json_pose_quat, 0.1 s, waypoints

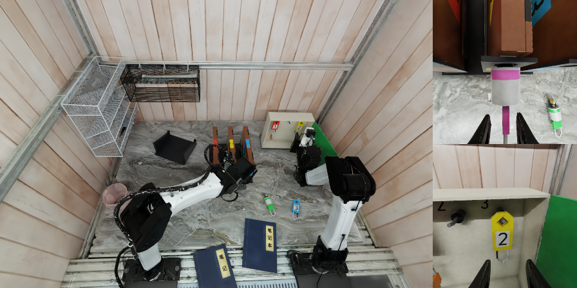R 516 -352 151, 98 -21 1, -21 -98 1, 40. L 291 -8 126, 49 -20 -85, 0 -97 23, 27. Camera -106 90 878, 62 -3 -78, -4 -100 1
{"right": {"position": [0.516, -0.352, 0.151], "rotation": [0.078, 0.700, -0.073, 0.707], "gripper": 0.040}, "left": {"position": [0.291, -0.008, 0.126], "rotation": [0.113, 0.961, 0.028, 0.251], "gripper": 0.027}}

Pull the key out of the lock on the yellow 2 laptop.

{"right": {"position": [0.517, -0.351, 0.151], "rotation": [0.079, 0.701, -0.072, 0.705]}, "left": {"position": [0.300, -0.012, 0.128], "rotation": [0.123, 0.957, 0.033, 0.259], "gripper": 0.028}}
